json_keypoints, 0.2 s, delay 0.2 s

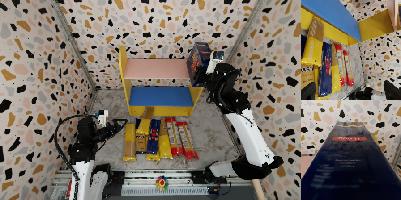R 383 -212 519, 99 -5 -11, -6 -100 -7, 66. L 206 200 285, 64 -70 -32, -11 -50 86, 94. Camera -126 59 880, 65 -2 -76, -1 -100 1
{"right": {"points": [264.0, -205.4, 532.6, 385.7, -169.4, 522.0, 380.4, -254.6, 516.4]}, "left": {"points": [129.4, 283.7, 324.2, 200.2, 171.7, 334.4, 212.7, 228.9, 236.4]}}

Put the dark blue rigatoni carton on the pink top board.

{"right": {"points": [288.7, -204.9, 534.1, 408.8, -182.0, 525.7, 407.8, -232.4, 524.2]}, "left": {"points": [129.5, 283.7, 324.2, 200.1, 171.5, 334.6, 212.9, 229.1, 236.1]}}
